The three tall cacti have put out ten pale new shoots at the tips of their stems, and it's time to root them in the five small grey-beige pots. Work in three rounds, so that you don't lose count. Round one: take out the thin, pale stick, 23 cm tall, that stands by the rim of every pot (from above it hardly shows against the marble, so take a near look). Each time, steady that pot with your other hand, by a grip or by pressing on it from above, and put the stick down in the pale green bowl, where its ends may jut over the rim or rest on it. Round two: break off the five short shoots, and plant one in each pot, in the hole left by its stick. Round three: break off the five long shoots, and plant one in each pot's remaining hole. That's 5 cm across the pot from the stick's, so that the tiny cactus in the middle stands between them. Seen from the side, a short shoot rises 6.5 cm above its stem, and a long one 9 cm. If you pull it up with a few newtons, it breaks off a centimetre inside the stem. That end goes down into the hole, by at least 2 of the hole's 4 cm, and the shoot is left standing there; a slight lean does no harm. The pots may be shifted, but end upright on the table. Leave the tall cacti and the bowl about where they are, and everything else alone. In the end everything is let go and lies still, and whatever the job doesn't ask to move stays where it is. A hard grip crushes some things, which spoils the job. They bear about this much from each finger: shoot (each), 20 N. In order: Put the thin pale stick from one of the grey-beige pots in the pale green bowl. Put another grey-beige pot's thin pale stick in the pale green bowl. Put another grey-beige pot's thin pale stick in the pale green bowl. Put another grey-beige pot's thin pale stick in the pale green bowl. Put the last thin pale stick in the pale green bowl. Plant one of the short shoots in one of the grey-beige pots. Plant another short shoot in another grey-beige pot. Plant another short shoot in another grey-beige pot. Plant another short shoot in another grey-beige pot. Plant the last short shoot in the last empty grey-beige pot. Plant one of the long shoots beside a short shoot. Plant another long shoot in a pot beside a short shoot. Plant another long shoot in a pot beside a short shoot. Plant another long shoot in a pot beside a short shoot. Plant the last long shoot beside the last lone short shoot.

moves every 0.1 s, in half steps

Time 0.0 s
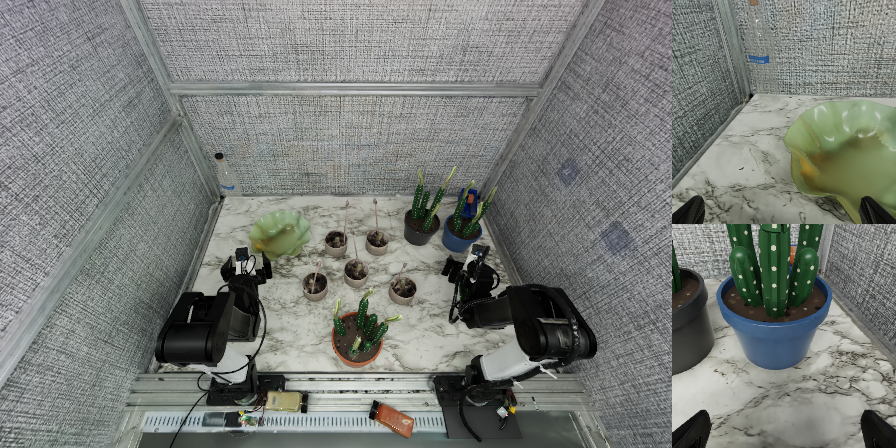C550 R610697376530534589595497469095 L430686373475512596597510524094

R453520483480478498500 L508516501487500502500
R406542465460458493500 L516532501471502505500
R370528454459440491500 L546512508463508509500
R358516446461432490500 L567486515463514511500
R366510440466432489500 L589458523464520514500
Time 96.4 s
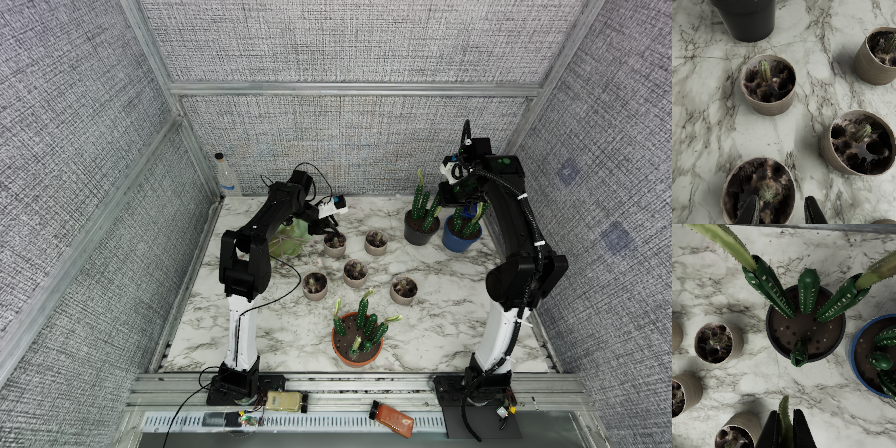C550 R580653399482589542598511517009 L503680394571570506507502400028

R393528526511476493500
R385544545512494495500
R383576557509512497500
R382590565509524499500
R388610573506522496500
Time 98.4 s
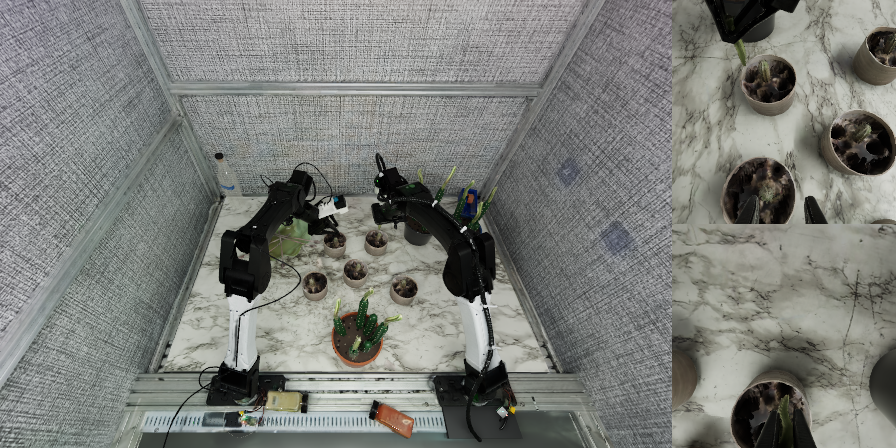C550 R541686412488589544597502522009 L503680394571570506507502400028

R498504499
R499504497
hold
R500504500
hold
R497504501502500501500
R498510499
R497514497
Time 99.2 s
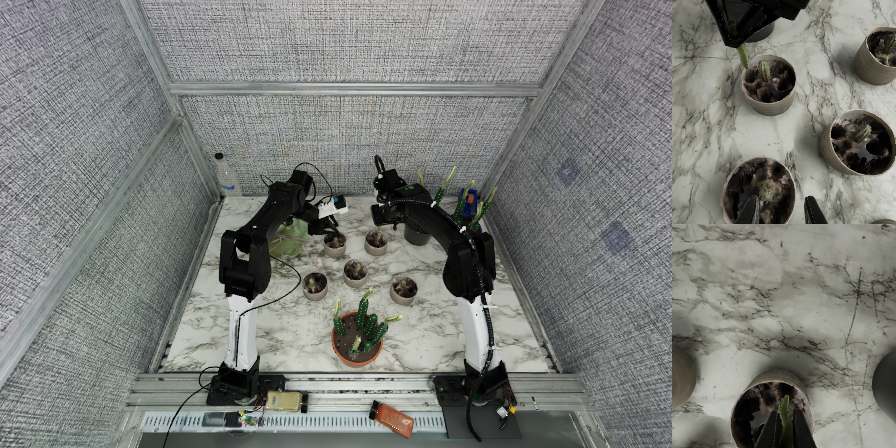C550 R541688411488589543597502523009 L503680394571570506507502400028

R497512495
R497508497
R498504499501500503500
R499500502
R499496504
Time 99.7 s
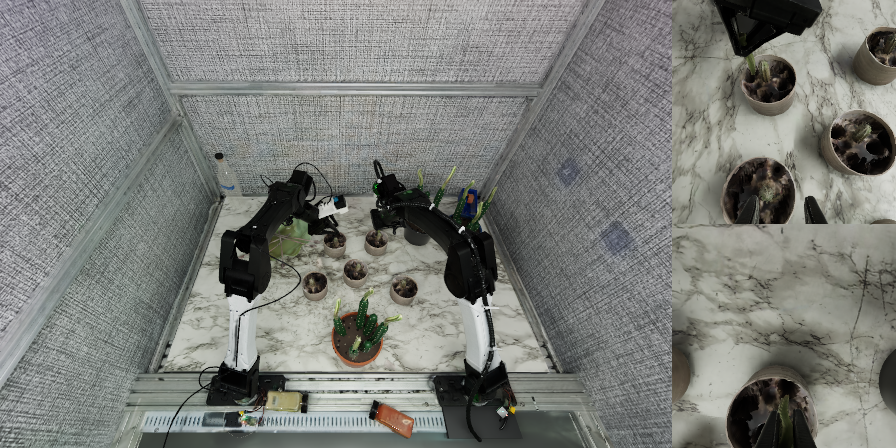C550 R541690410488590543597502523009 L503680394571570506507502400028

R499498502
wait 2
R499494502
R499494502
R499494502
R499494502
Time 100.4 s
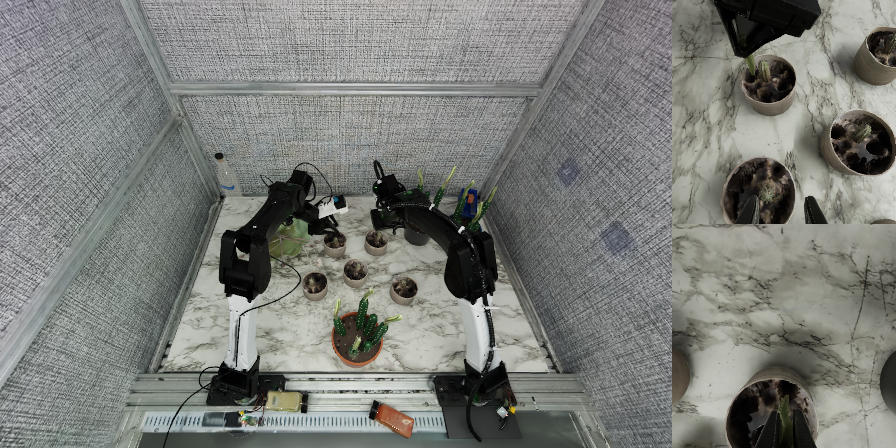C550 R541691410488590543597502523009 L503680394571570506507502400028

R501494503
R501496503
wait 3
R499500504
R497504503
R497508503502500501500
R497514503
R499520502
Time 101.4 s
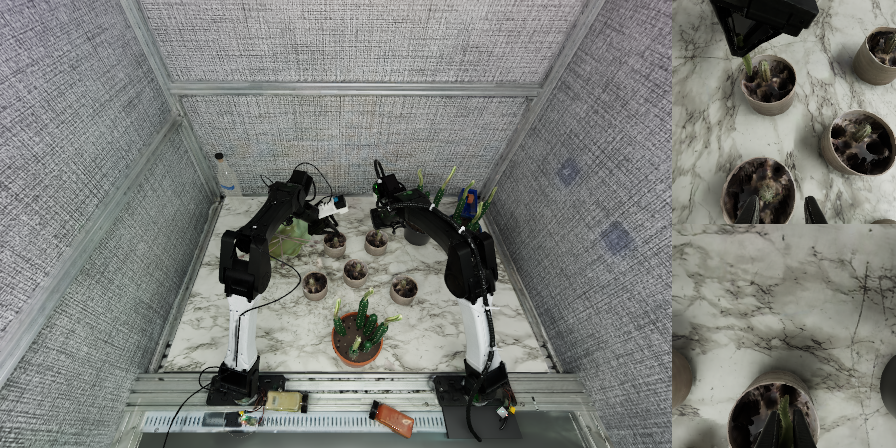C550 R540690411488589544597502523009 L503680394571570506507502400028

R503528499
R503528497
R503530499
R502528501
R501528504
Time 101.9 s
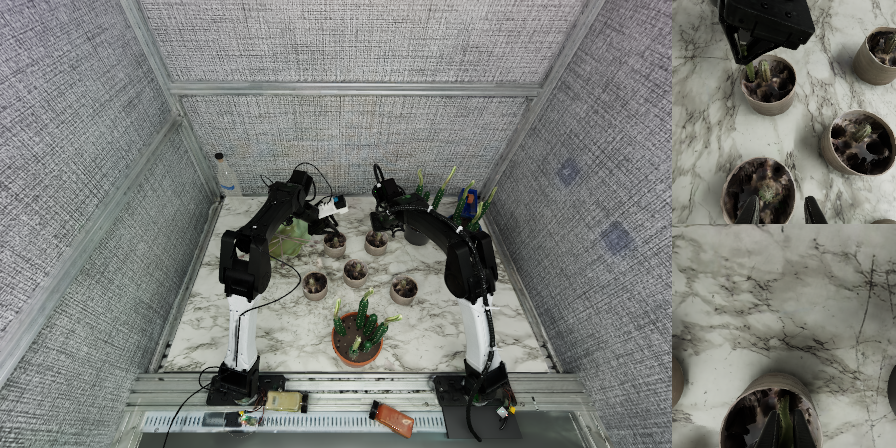C550 R540694411487589545597502523009 L503680394571570506507502400028

R501530504
R501530503
R503534499
R503534497493500496500
R504532495493498496500
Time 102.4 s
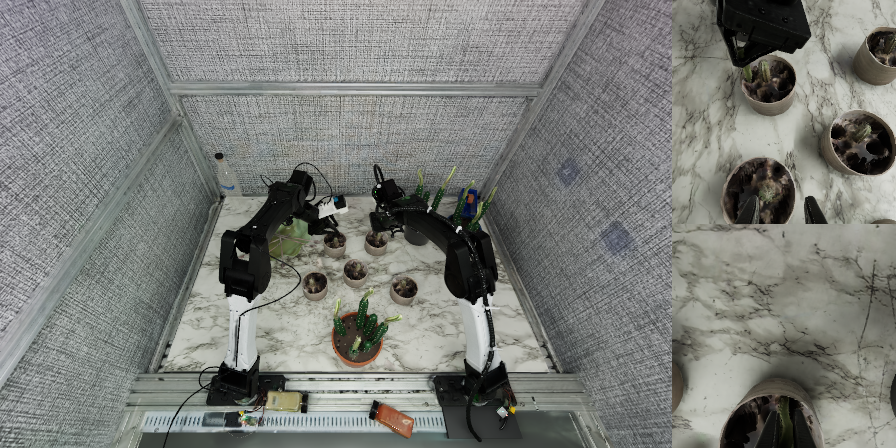C550 R540695412487588546597503523009 L503680394571570506507502400028

R504530495493498496500
R504530495493500496500
R502530494493498496500
R502530494493498496500
R504530495493500496500
R503528497492500498500
R503526497494500498500
R501520496
R499512496
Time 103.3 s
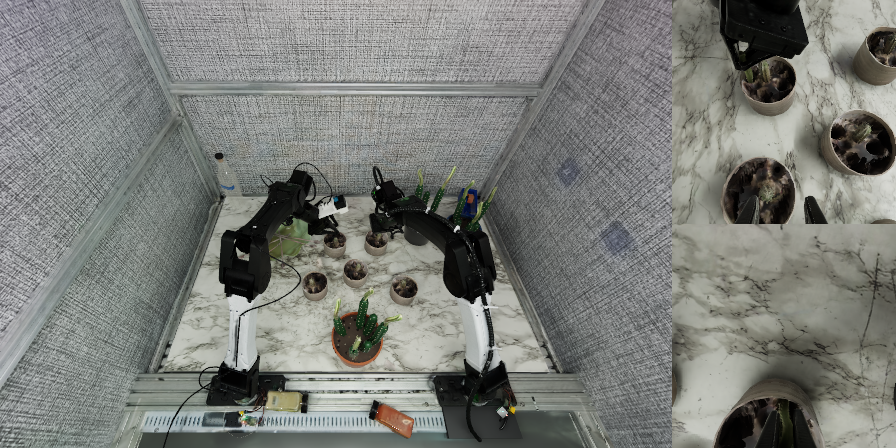C550 R540697412488589545597502522009 L503680394571570506507502400028

R499510496
R501510496
R501510496
R499510496
R499508496
R501508496
R501506496
R501504496
R501502496
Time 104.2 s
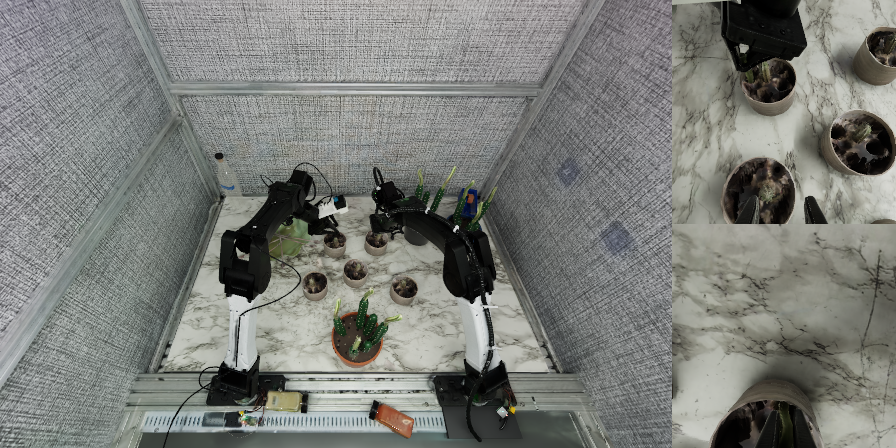C550 R541698412488589544597503522009 L503680394571570506507502400028

hold
hold
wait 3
R501494496499500497513 L502478492506498494500
R502488494497500497513 L506456483513496487500
R504472493499500497508 L504442449513496479500
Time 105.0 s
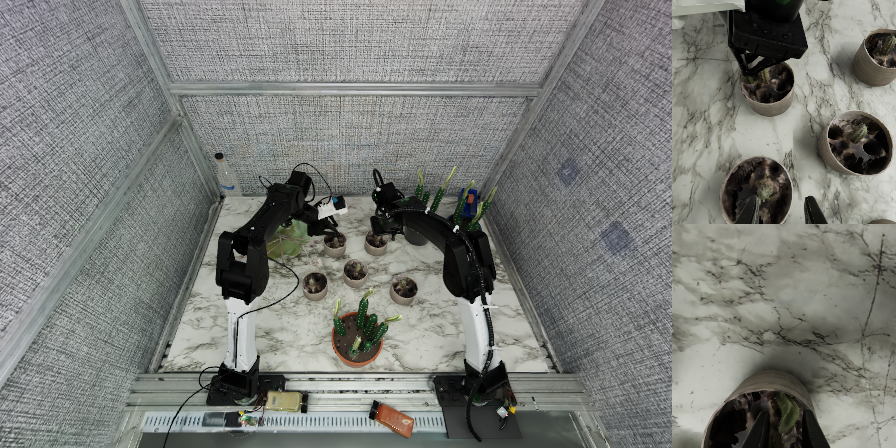C550 R541699410489591541597502522021 L502678392572569508508504400028

R503450499502500501500 L506430424511494472500
R503414499506500502500 L506428397506494468500
R504380499512500502500 L508428385503494465500
R508352501525504506500 L509432375500494466500
R516334501537506508500 L508436370498496466500
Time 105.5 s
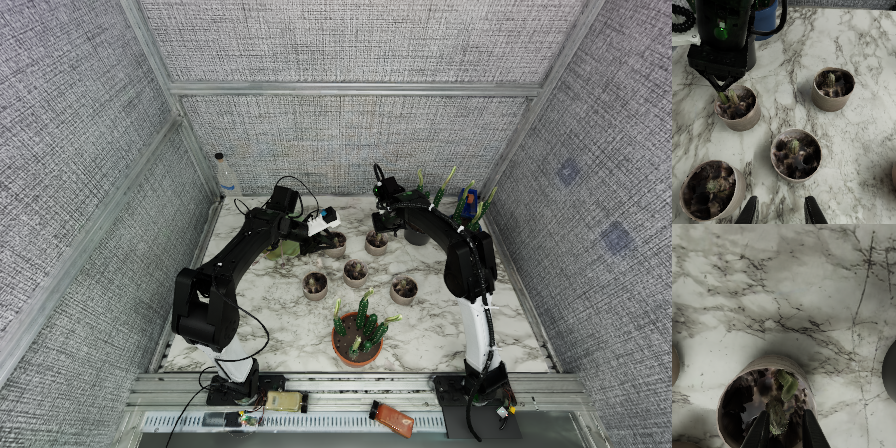C550 R542694408490592538597502522021 L500666371580558515514506401028

R533310481550510508500 L506436372496494467500
R546298462556512508500 L505440375494494467500
R560304452556512508500 L503442379493490468500
R565310456556512508500 L501446380493490470500
R574332465550510508508 L499446386492488472500
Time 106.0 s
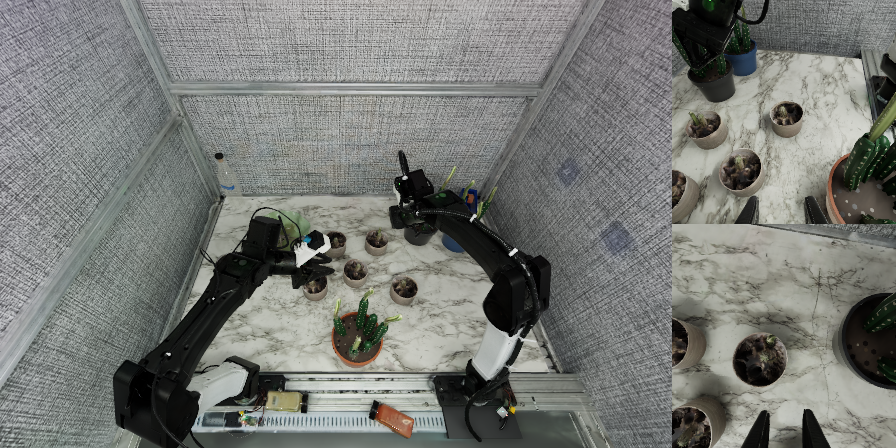C550 R552665394489581557598500519022 L498651340589540521521504402028

R581352470544506506508 L498448390492486474500
R606372484541506505500 L497452400493486477500
R617382489537504503500 L495458410494486479500
R627388503539504504500 L501468437497492484500
R631388511539502502500 L507480460497500489500
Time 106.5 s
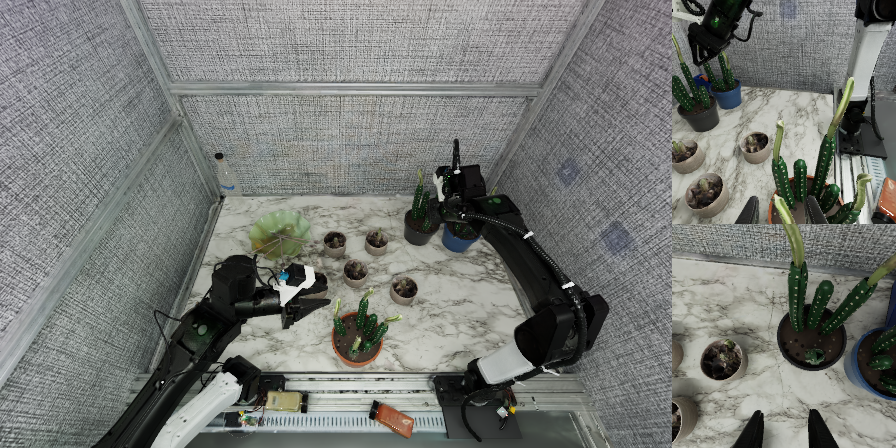C550 R576649390493573568599500511028 L497638316595524522522505403028

R635404525544500501500 L510498495495498496500
R635414537547500498500 L509508511494496500500
R638432547551500498500 L508508515
R638438553556500495500 L506508514
R633450549556502495500 L506508513
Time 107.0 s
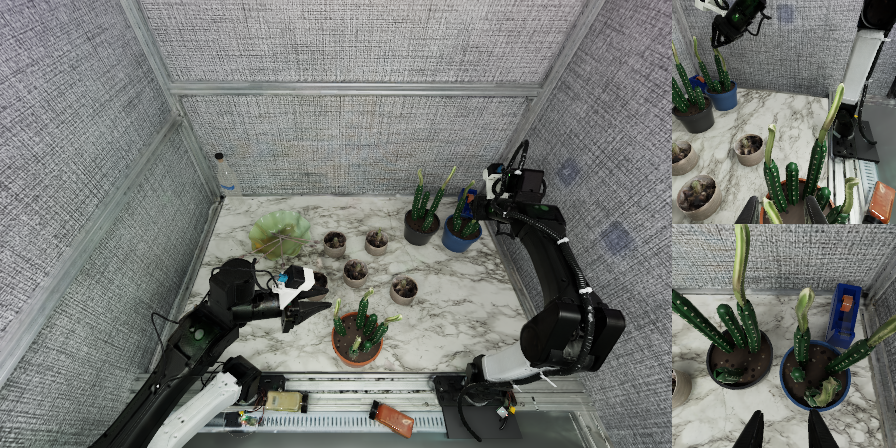C550 R605648394497565576600501502028 L497638314595523522522503402028

R628454546555502493500 L506508513
R595460537542504493500 L506508513
R570466529530506493500 L505506510
R535456522523502493500 L504502508
R511448518521498492500
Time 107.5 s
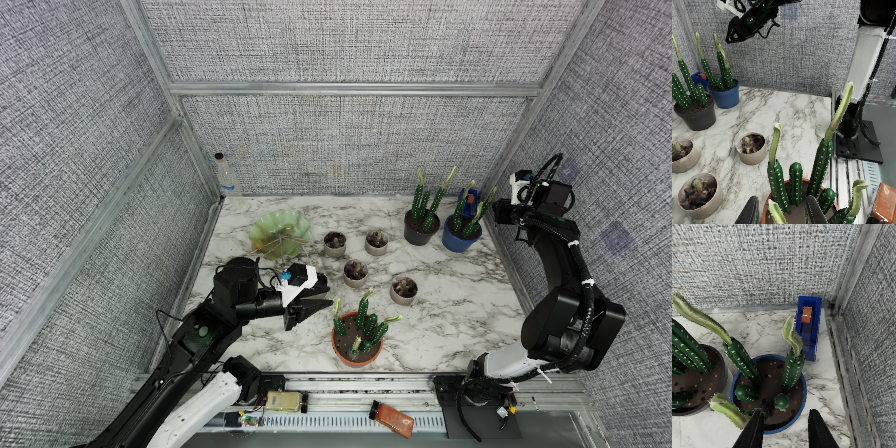C550 R625653397502556583600503495028 L498639316594524523523502403028

R505446516521498492500
R503448516520498490500
R504448514520498492500
R504450514520498492500
R505454512517500493500
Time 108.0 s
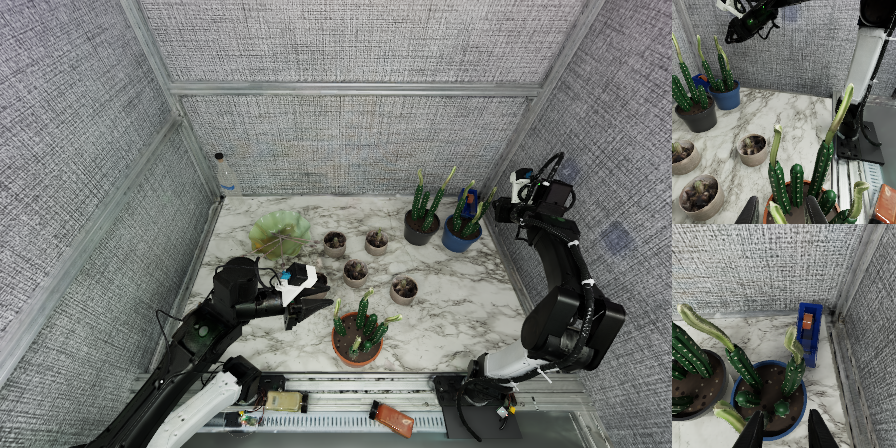C550 R626651398502553585600502496028 L498638316594523523523502403028

R503458509515500492500
R503466505510500495500
R502474501508500496500
R501478498505500497500
R499484497
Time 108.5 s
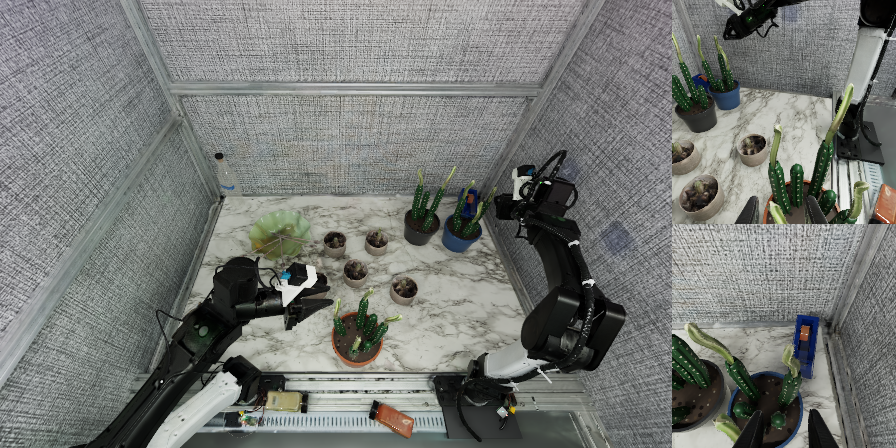C550 R626648399503549587600500496028 L498638316594523523523502403028

R499486496
R499492497
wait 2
R501504498
R501506498
R500504500
R500504500
R500504500
R500506500
R501506498
R500506500
R500506500 L498518514493480517500
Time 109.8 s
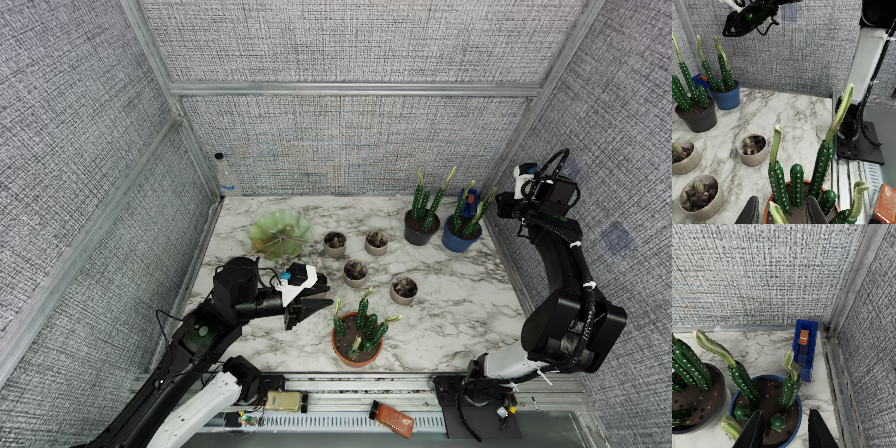C550 R626646399503548588600499496028 L498639316594524523524502403028

R500504500 L496534530486462531500
L505538531480456548500
L509530532482454557500
L513518525483458558500
L512514521486460556500
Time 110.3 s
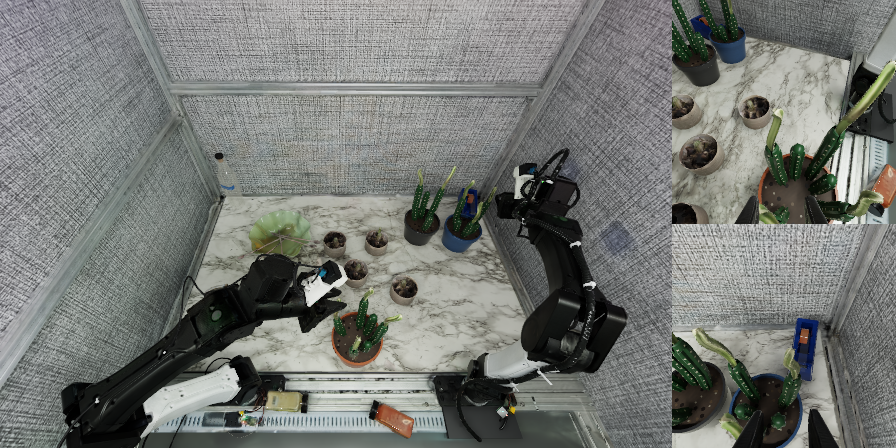C550 R626646399503548588600500496028 L505644316579553529535499406028

L513504513492470539500
L517492506496480524500
L502492507499486510500
L493480508501488503500
L490480511503490499500
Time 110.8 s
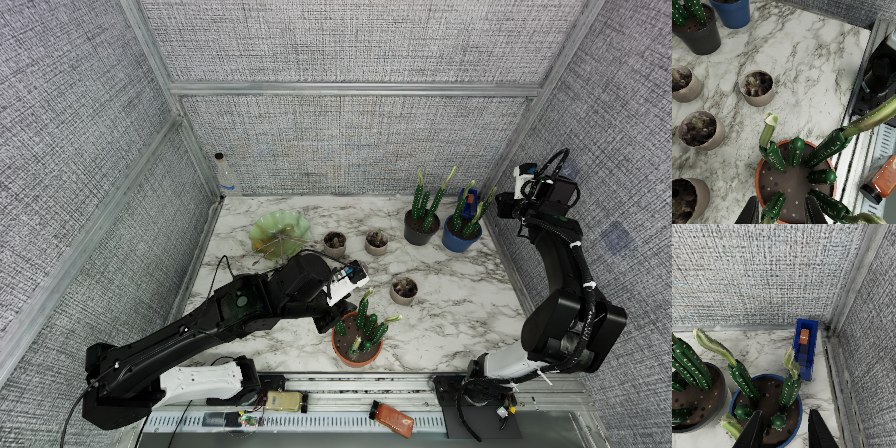C550 R626646399503548588600500496028 L510646316568567531541501409028

L493480510503492497500
L495482509505494497500
L495482509505494497500
L496484507503494497500
L496488505
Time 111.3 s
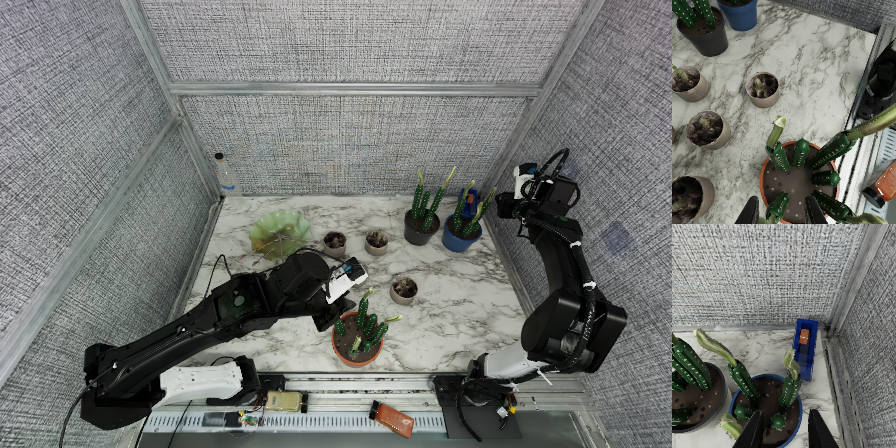C550 R626646399503548588600500496028 L509645317568566533543501410028

L497494501
hold
hold
hold
hold
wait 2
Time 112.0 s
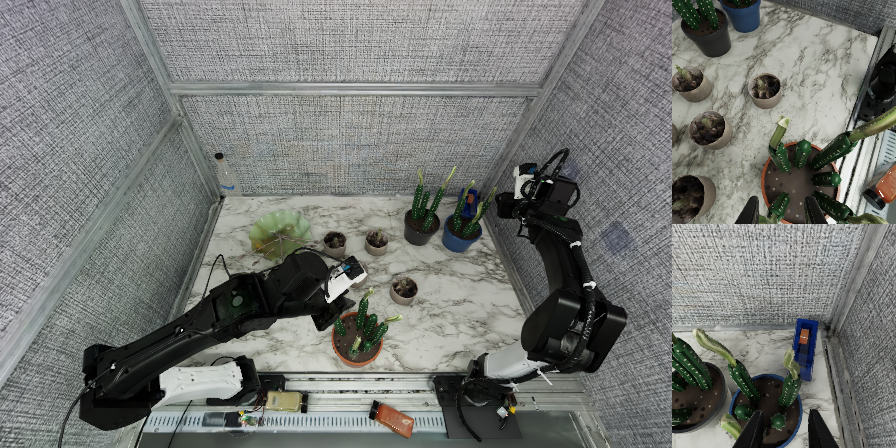C550 R626646399503548588600500496028 L509644317568565534544502410028

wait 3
R502518494487502500500 L495512503498500512500
R504538489473504500500 L488522505498496525500
R504546495457506497500 L495530509497494543500
R504554501444506492500 L502540513494494559500
R504544520446506491500 L519538519493494561500
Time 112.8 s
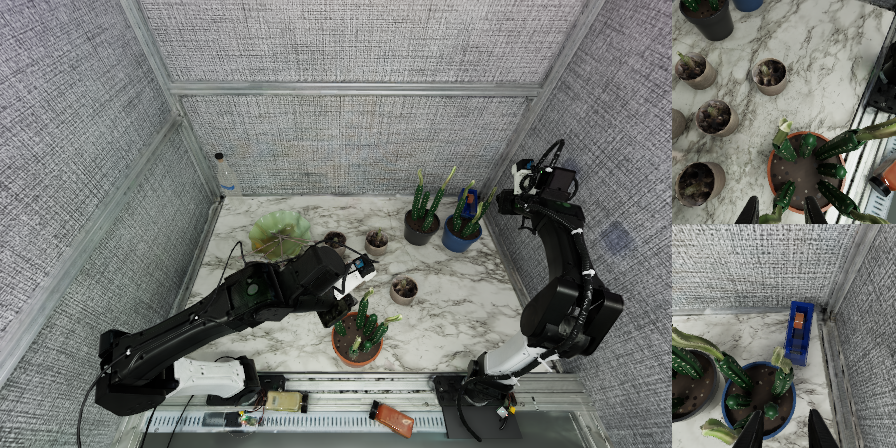C550 R628648402506561579600497495028 L511644318555576534545507411028

R498538531451504490500 L526538523494496559500
R497534535466502493500 L531532521497498543500
R499526535478502495500 L536528520499498529500
R499526529487502496500 L532528517498500518500
R499520529492502498500 L532524517501500511500
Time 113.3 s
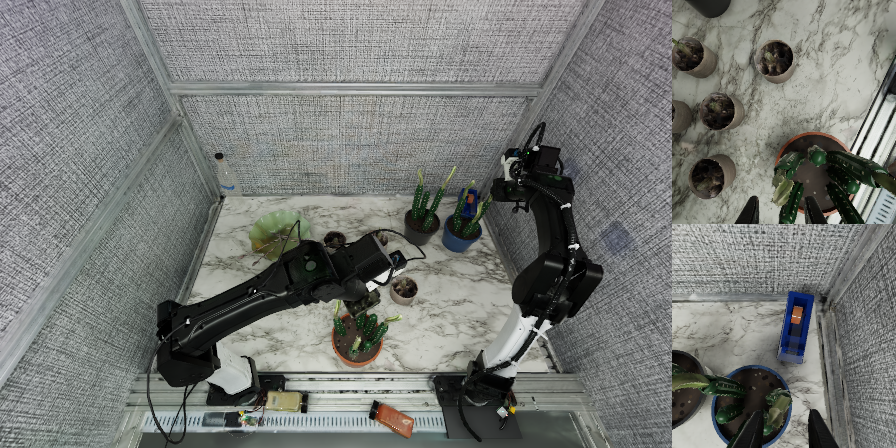C550 R629651411508571570600494495028 L520647322540586533543514411028

R496518520 L521524513499500508500
R494516513 L513522511499500508500
R494512506 L510516507
R495508503 L508514507
R496508501 L504514506
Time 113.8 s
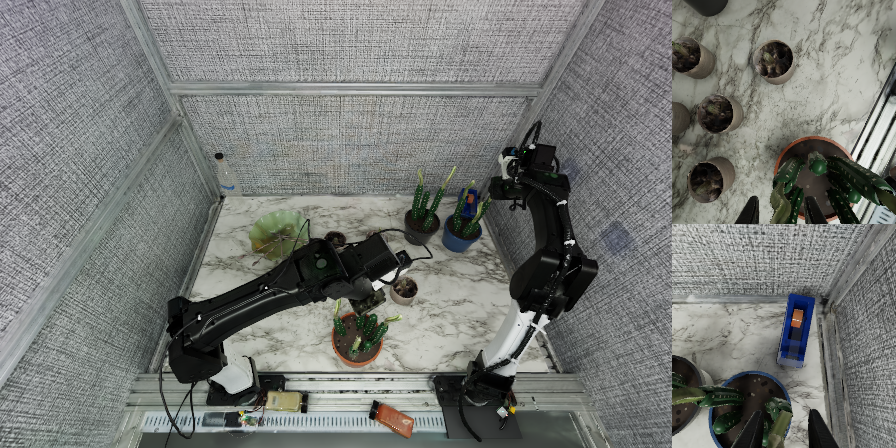C550 R629652414508571569600493496028 L522649323538587532543514411028

R494510500 L504514506
R494510500 L504514506
R494510500 L504514506
R496510501 L503512505
R498508499 L501508504
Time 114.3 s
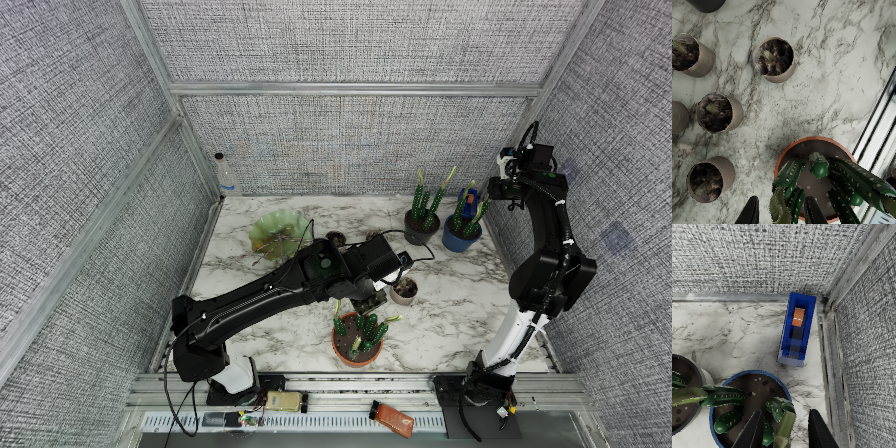C550 R628653414509572569600492496028 L523650324536587532543515411028

R501506498
hold
hold
hold
R498500499500500500480 L500502500500500500480
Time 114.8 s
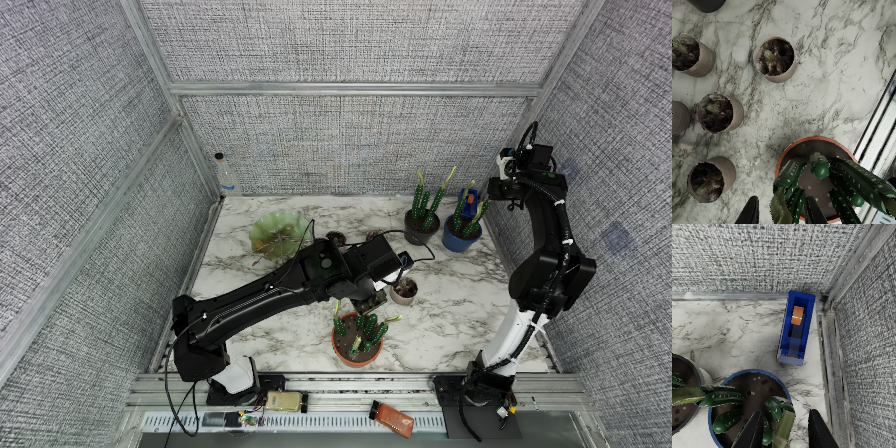C550 R628653414509573568600492495028 L523650324536587532543515411028

R500502500500498500480 L500502500500500500480
R500502500500498500490 L500502500500500500490
hold
hold
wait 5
R497500497 L497500497
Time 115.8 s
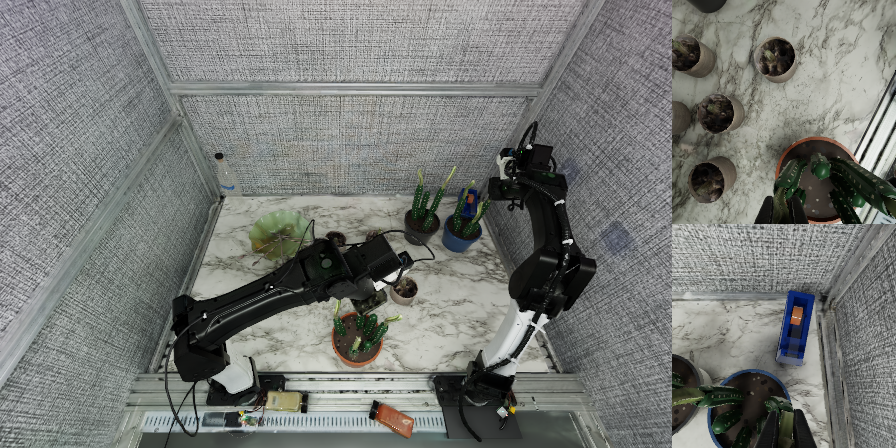C550 R628653414509573568600492495009 L523650324536587533543516411011

R496500492497500501500 L493498496499500502500
R495492490495500503500 L491488495499500504500
R495484488495500503500 L487480494
R496472486 L487468494
R496462486 L485458493
R497454484 L482454492
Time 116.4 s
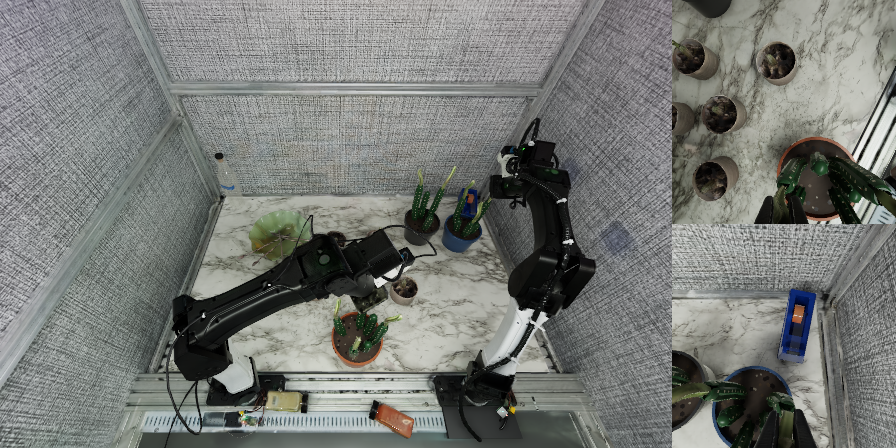C550 R628651413508574567600493496009 L523647324537587533543515411011

R497452484502500501500 L476462490498500506500
R500460475 L467472485498500508500
R500466466501500498500 L462476481498500508500
R502466467 L466482483498500506500
R502458467506502496500 L471478484499500502500
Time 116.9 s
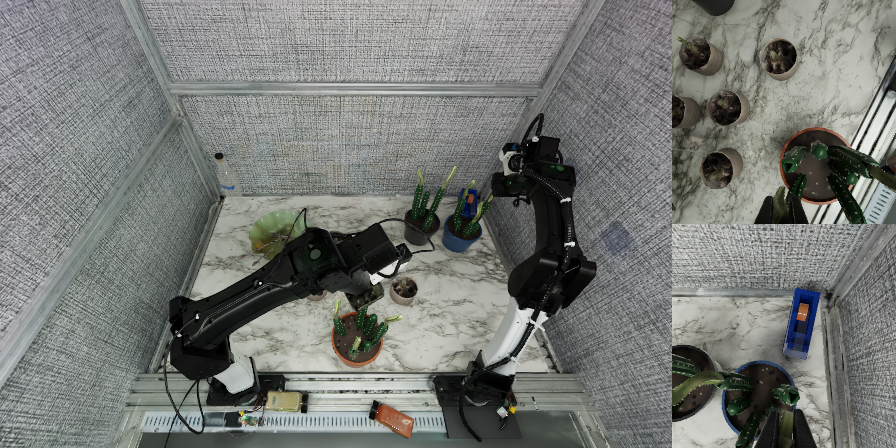C550 R626647411506575566600494497009 L520642323536588533543516411011

R505458472508502496500 L477478486
R505460477508504496500 L481476488
R506462483508502496500 L482476490
R504468487506502496500 L484476491
R504468487506502496500 L484478491
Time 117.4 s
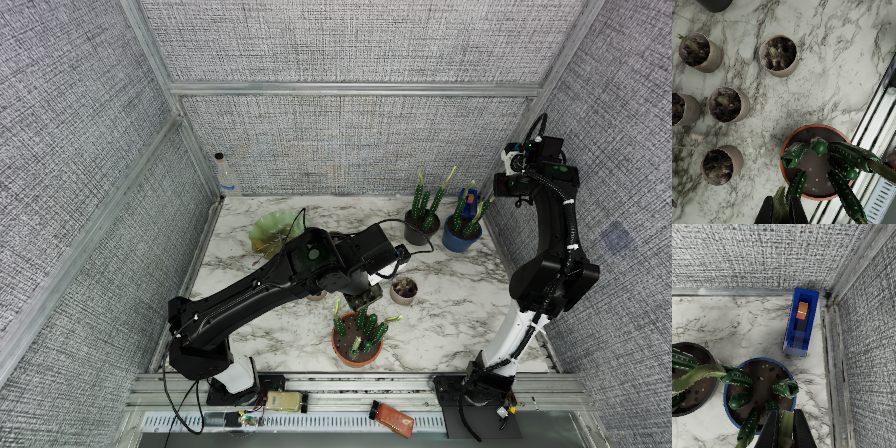C550 R626646409506574567600494497009 L519642322535588532543516411011

R504468487506502496500 L484478491
R506470487506502496500 L486482491
R506474489506502496500 L491488495
R504484495 L497496497
R503496499
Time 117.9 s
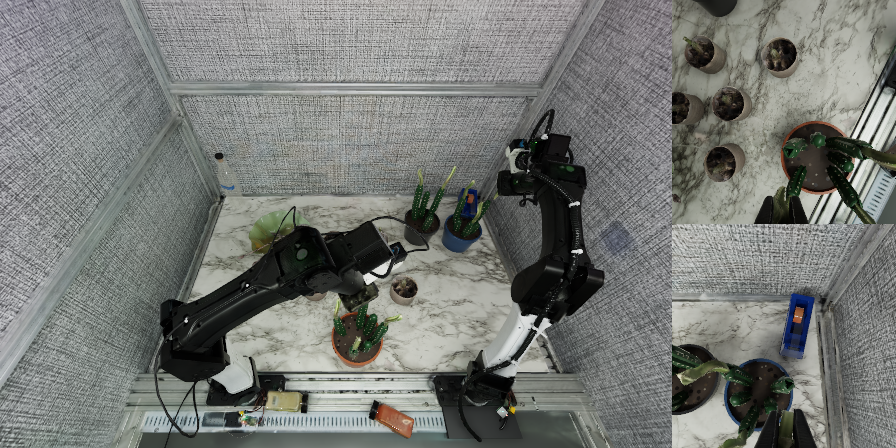C550 R626641407507572569600493497009 L517638321537587533542516411011

R503506503 L502506501
R503508505 L504504501
R501508504 L503504503
R501508504 L504504501
R501506504 L504504501
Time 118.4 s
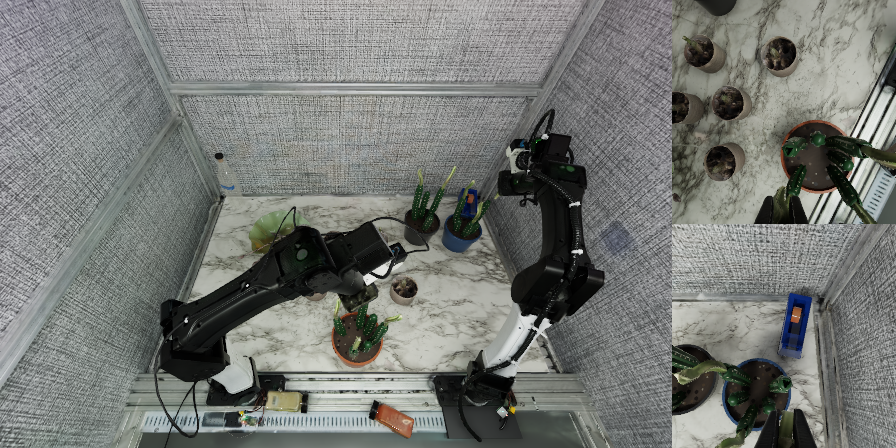C550 R627641407508572569600492496009 L516638321536587533542516411011

R501506504 L503504503
R499506504 L503504503
R499506504 L504504501
R501506504 L504504501
R487506489497494501500 L530510543496508492500
R471506474495486503500 L556516586494516486500
R440504439492476504500 L560528627494514486500
R415486405494466504500 L553532643497514489500
R386462390503454505500 L544530638499514489500
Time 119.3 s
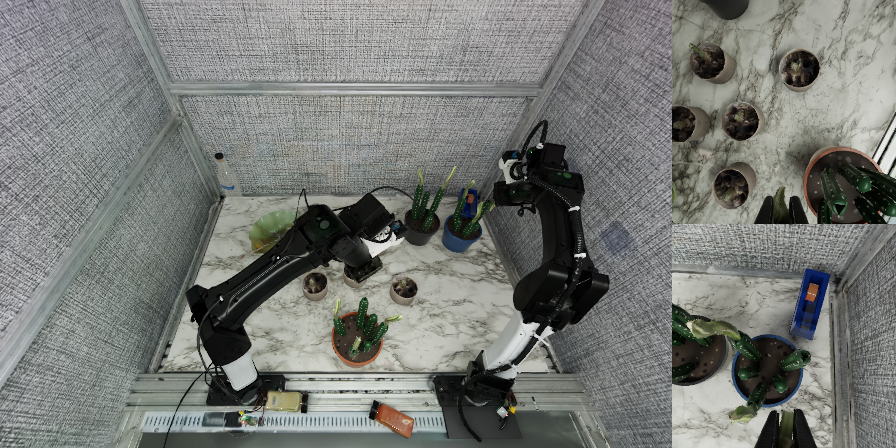C550 R623647401503577564600494503009 L521645339536588530545511411011

R369448392513446506500 L538526636500514487500
R351464408520438509500 L538530636502512486500
R342486422521434513500 L539540639504510487500
R334502434522430516500 L534542622510506482500
R334502442526428517500 L528540608514504477500
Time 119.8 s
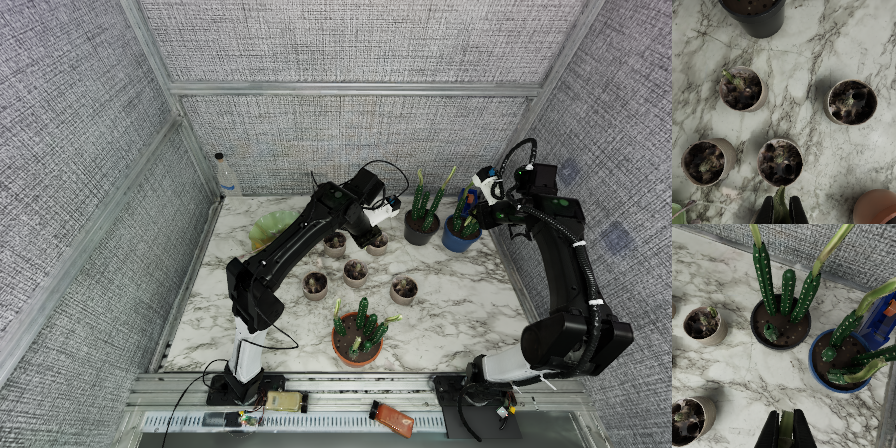C550 R594645381473571565591497541009 L526657370539587530547509412011

R339510439525428514500 L515560578514502477500
R346512438525426514500 L509586564513502479500
R360530438520426511500 L502604540507502485500
R372546440514424509500 L500590527507502485500
R389570441504424506500 L505552518509504486500
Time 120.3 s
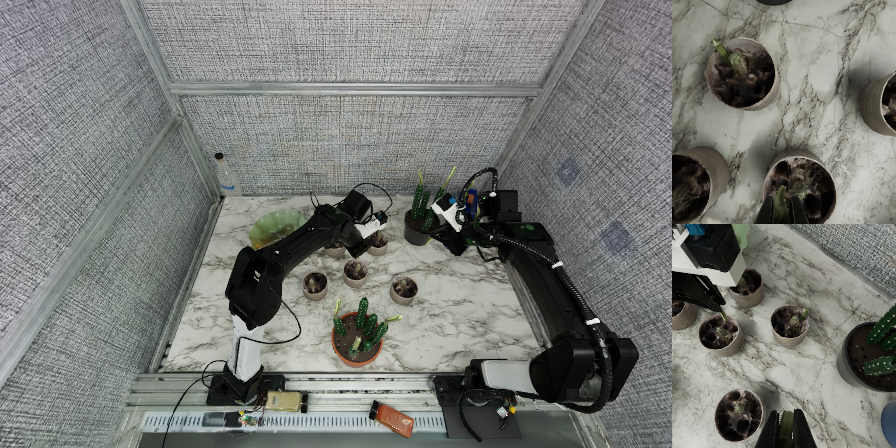C550 R567655369443565550565498576009 L523684377539588528550506414011

R400584438499422502500 L505534510508504488500
R413596443496424501500 L507504504507506490500
R421606445494424498500 L506490502505506491500
R433598455496436499500 L504480499505506491500
R442590466498446499500 L504480499504506493500
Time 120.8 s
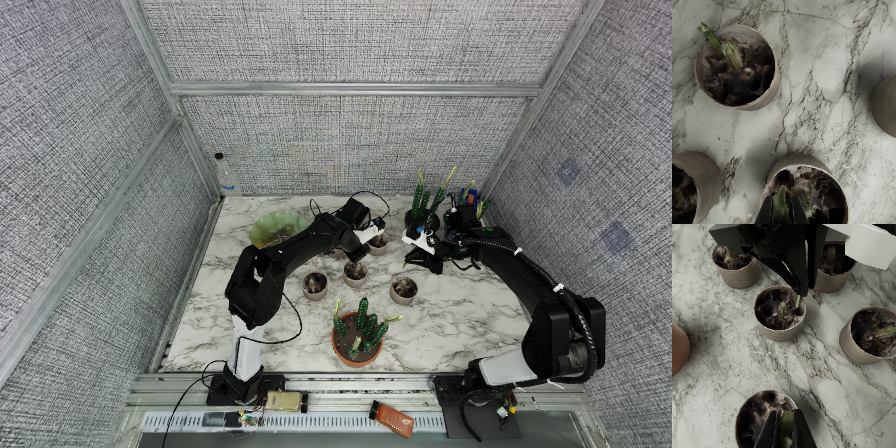C550 R553676361431570519527500596009 L523689378539587529551506414010

R461568477501464503500 L503480499504506493500
R477552486502480507500 L503480497504506493500
R488530484498490508500 L503480497504506493500
R490516478494494506500 L501482496504506493500
R490504480493496508500 L501482498502504494500
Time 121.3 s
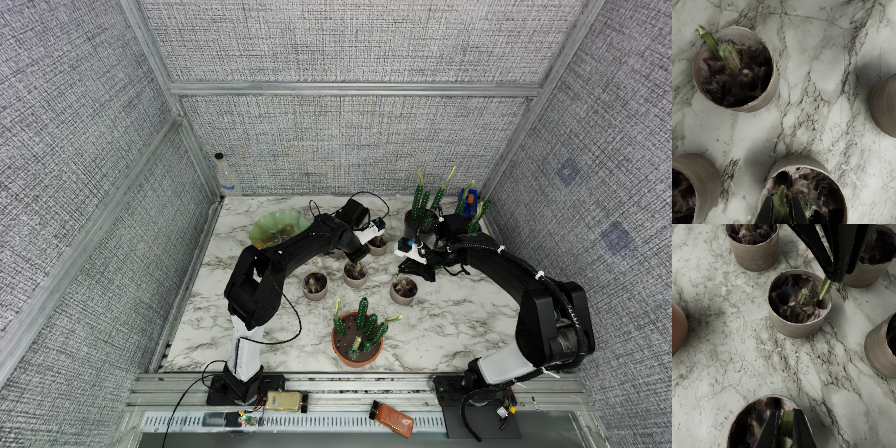C550 R550685360430571513518499598009 L523689377541587529549506413010

R490502480491496508500 L500480500504502495500
R489500482491496508500 L502486501
R491496482493496508500 L502492501
R491496482493496508500
R491496482491496508500 L500506500
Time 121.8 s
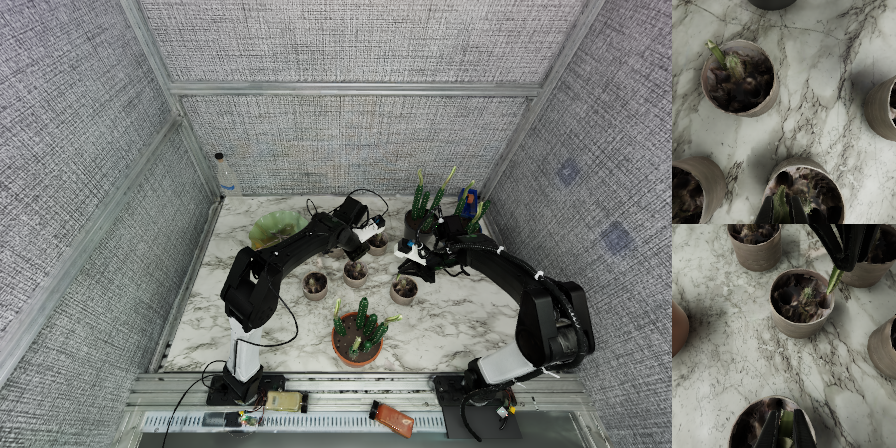C550 R550686359430570513517500598009 L523686378543585530549506413010

R492496485492496506500 L498506499
R494498487494498504500 L498506499
R497500491 L499506497
R497500495 L498506499
R499502496 L500504500
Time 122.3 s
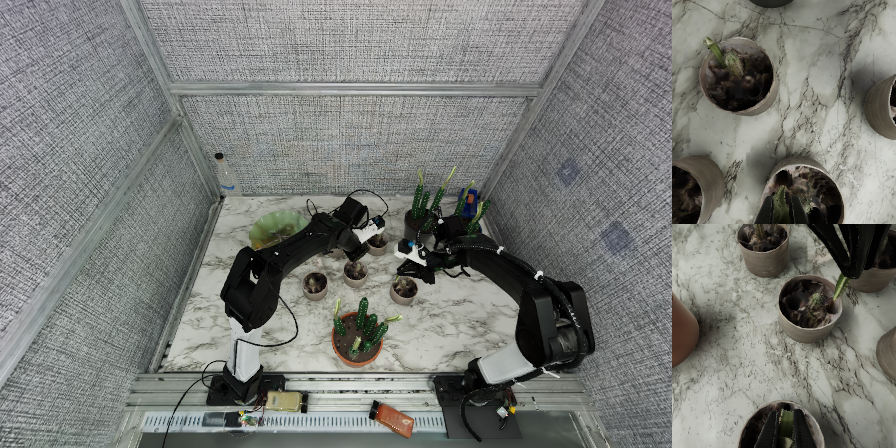C550 R549685358428568510516502599009 L523686377543585530549506413010

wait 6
R503502503 L499504502
R504504508503500499500 L499506504501500498500
R506512508 L499514502
R507518511 L497520501
R508522509 L494522498
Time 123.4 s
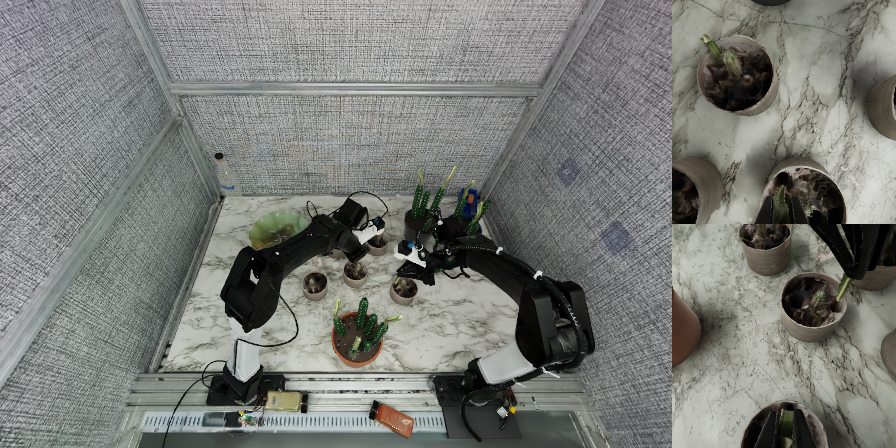C550 R549686357428568509516503599009 L523688377543585530549506413010

R506524506501500498500 L496518499497500501500
R506518508 L497508501
R505512510 L497504501
R505508510 L497504501
R503508509 L497504501
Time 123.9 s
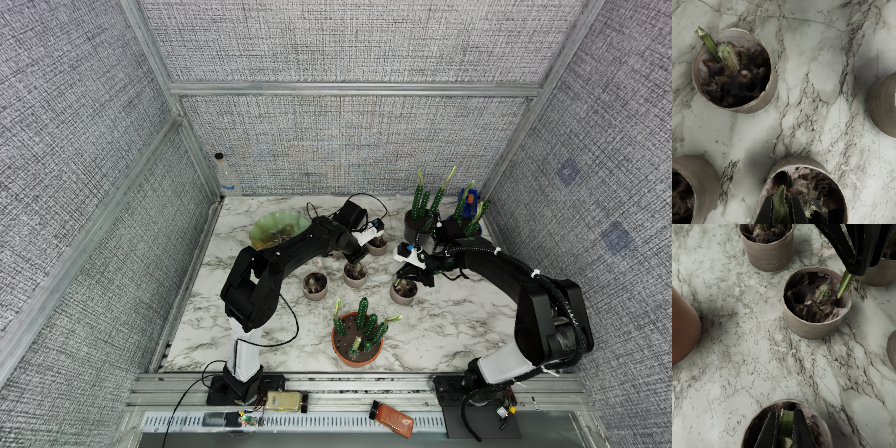C550 R549688357428569509516504599009 L523689377543585530549506413010

R503508509 L497504501
R503506509 L497504501
R504504506 L497504501
R505502504 L499504502
R503500503
